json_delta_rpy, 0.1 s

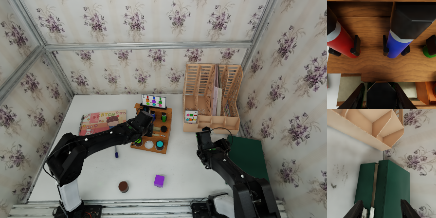R 272 -384 105, 48 -70 -52, -1 -60 80, 51. L 399 8 104, 67 -17 -72, -23 -97 1, 42. Camera -127 -76 873, 65 -1 -76, -2 -100 0

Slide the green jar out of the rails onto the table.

{"left": {"position": {"x": 1.8, "y": 9.0, "z": -0.3}, "grip": 0.46}}
